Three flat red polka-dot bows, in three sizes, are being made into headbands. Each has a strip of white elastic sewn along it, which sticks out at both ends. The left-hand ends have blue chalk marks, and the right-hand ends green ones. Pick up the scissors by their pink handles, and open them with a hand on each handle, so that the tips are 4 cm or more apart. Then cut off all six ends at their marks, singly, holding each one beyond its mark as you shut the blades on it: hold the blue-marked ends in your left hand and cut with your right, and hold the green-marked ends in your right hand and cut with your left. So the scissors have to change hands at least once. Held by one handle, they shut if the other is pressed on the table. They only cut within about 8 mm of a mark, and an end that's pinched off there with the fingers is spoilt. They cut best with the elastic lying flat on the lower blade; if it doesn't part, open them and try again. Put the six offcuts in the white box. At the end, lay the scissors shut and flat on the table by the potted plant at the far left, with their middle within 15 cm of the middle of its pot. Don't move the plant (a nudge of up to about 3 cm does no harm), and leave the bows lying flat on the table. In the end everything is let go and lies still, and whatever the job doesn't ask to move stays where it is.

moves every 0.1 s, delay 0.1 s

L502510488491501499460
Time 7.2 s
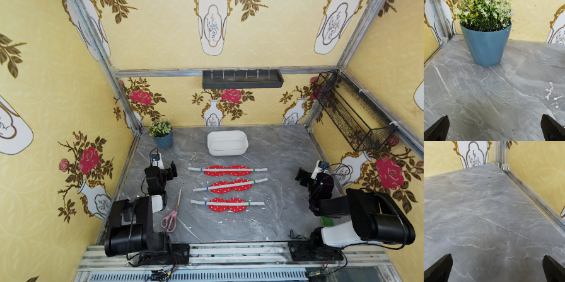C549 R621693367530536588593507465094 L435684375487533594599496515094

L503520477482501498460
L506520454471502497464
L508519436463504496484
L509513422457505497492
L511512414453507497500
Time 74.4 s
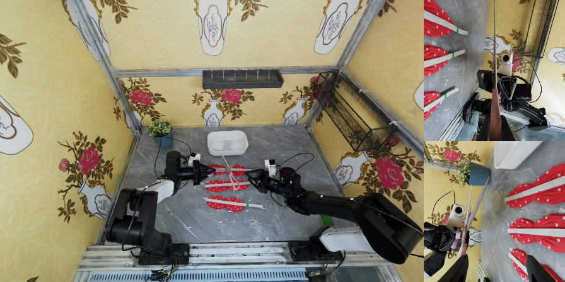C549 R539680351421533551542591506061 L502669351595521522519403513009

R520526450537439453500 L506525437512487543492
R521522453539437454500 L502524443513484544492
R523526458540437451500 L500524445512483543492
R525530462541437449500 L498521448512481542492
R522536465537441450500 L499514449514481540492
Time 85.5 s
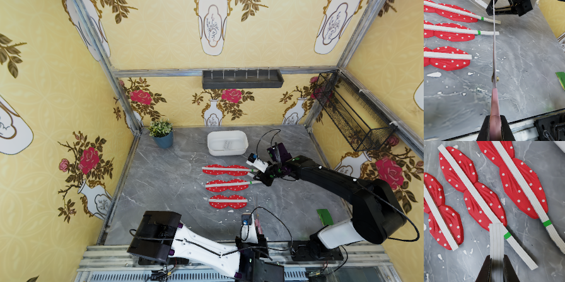C549 R547688359452584527559508580012 L538677298534553577591462486009

R464481603504544517490 L493469546491495472492
R463482602505543516490 L482487558490494475492
R463484600506541516490 L479496556490496479492
R465488598505531512490 L494494534492501482492
R468492594504520508490 L507489518494504484492
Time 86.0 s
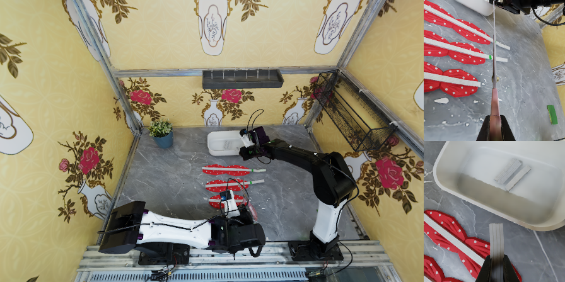C549 R533687396460577549588518544012 L526673318533553578583444503009

R472501584502512505490 L517484504496507486492
R478512572499507502490 L518482499497507487492
R489532546494505499490 L514483498498505489492
R499547529491504496490 L511483499499504491492
R508551509489504495490 L510483499500504492492
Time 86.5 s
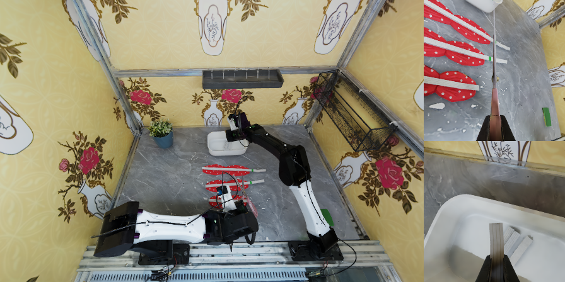C549 R519691426461574556591521535012 L527674321538554575579439504009

R508543503491503496490 L510484499500503492492
R507524501495503498490 L509485499500502493492
R504508505 L506490500500502495492
R502498509502503502490 L504494500500501497492
R502496510502503502490 L503495500
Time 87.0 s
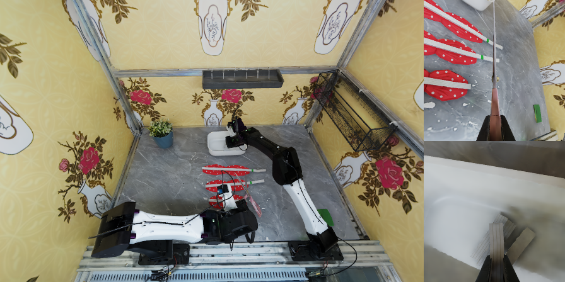C549 R521706424467582547593519532012 L529671321543551574575434502009

R502496510502503502490 L502497500
R502496510502503502490
R502498510502503502490
R502499509502503502490
R502500508502502501490
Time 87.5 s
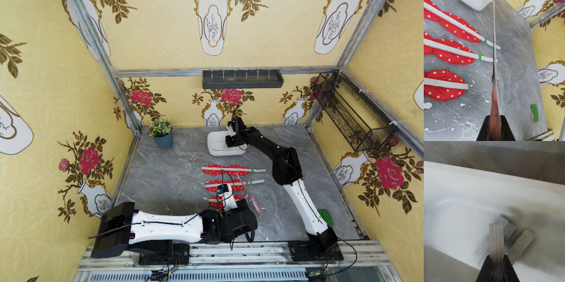C549 R521705425466582547593520532012 L529671321544551574575433501009

R502499506
R500498505
R499497504
R498497502
R499498501
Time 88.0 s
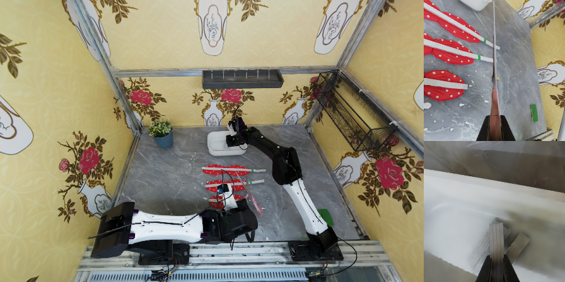C549 R522705427467581549593520530012 L529670321544551574574433501009

hold
hold
hold
hold
R500501499499500500514
R500501499499500500513
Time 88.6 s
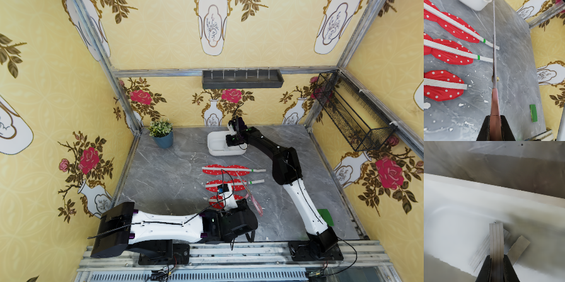C549 R522704427467580549593520530012 L529670321544551574574433501009

R500496499499500500511
R500492499
R501474496500498499500
R502460493500495498500
R513447474502481495500
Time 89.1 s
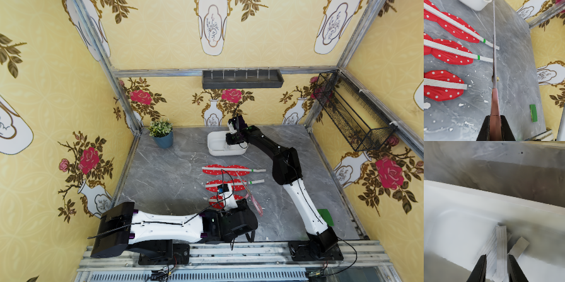C549 R521701427466580550593520531023 L529670321544551574574433501009

R522436457504467493500
R537447434505456491500 L497504497498500506492
R540450427509450493500 L495507494496501512492
R540471420510446494536 L511504484491503519492
R534488420511443496536 L525501475487504525492
